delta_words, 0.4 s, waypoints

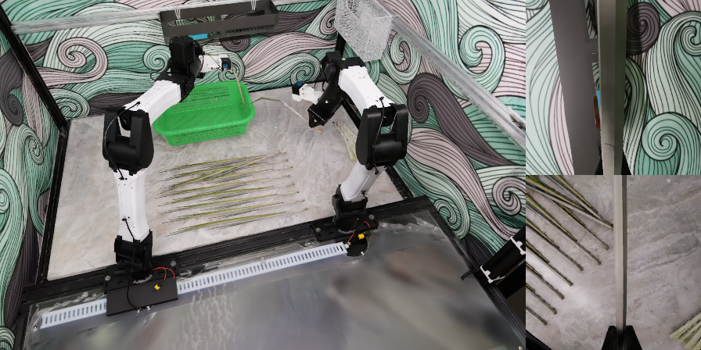R 160 732 853, -30 93 20, 58 1 81, 6. L -206 593 1044, 6 14 99, -7 99 -13, 2. Camera 929, 0 75 66, 100 0 0

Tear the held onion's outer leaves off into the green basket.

R right 45 down 27 away 15 tipnear 5 cw 13 tipright 3 close 3 L left 14 down 69 away 22 tipnear 8 ccw 9 tipleft 5 close 2
